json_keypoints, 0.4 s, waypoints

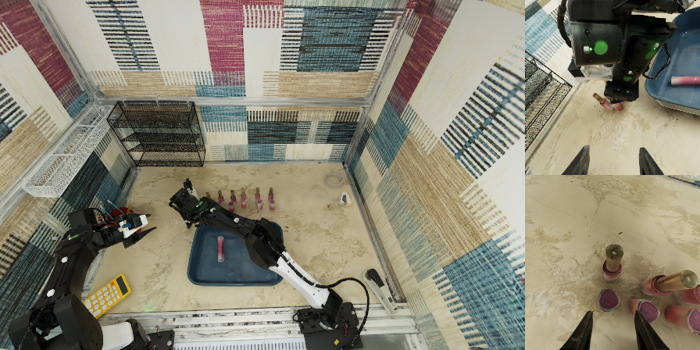R 463 141 81, 67 15 -72, 26 -97 4, 40. L 332 271 201, 55 -72 -43, -80 -32 -50, 45. Camera -116 -48 911, 65 -10 -75, -14 -99 2
{"right": {"points": [382.1, 123.1, 167.6, 455.1, 169.7, 79.4, 470.5, 112.1, 81.8]}, "left": {"points": [265.9, 356.7, 252.8, 305.8, 260.3, 185.1, 358.2, 281.1, 217.8]}}

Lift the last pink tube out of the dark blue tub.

{"right": {"points": [328.8, 97.8, 240.0, 389.4, 141.5, 141.3, 400.7, 81.9, 140.6]}, "left": {"points": [265.8, 356.6, 253.0, 306.0, 260.4, 185.4, 357.9, 281.0, 217.7]}}
